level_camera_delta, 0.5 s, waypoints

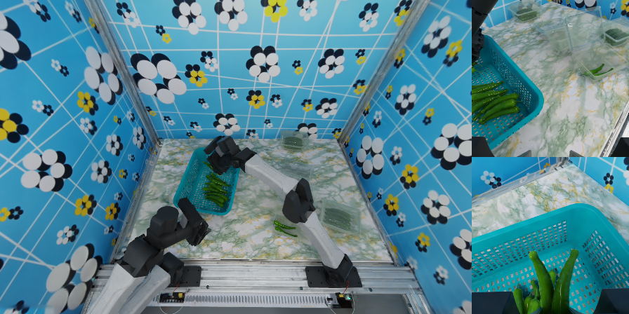R -98 752 550, -64 66 39, 53 1 85, 26. L -119 700 255, 66 51 55, 64 0 -77, 44. Camera 875, -1 77 64, 100 1 0

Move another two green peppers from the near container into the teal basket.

R499567500494501488497 L500500500500500500499
